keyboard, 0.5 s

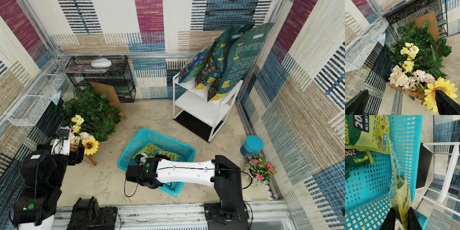R -43 717 307, 18 66 73, 26 -75 61, 18. L -419 543 303, -29 28 91, 87 48 13, 94. Camera 893, -1 78 62, 100 1 0

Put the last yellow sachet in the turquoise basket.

R> a2 f38 s2 k5 q1 j1 x18
